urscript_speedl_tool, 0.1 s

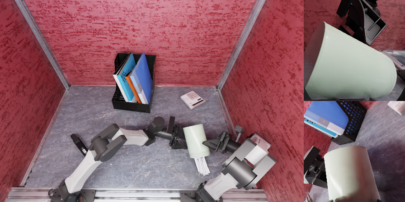R 291 764 346, -71 30 64, 58 77 28, 74. L 195 821 376, 97 8 -24, -24 -11 -97, 53. Camera 887, 1 77 64, 100 -1 0

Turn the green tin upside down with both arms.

speedl(in_tool([0.000, 0.000, 0.000, 0.00, 0.00, 0.00]), a=5) # right
rq_move(1) # right
speedl(in_tool([-0.002, -0.003, -0.001, 0.04, -0.03, 0.01]), a=5) # left
rq_move(76) # left
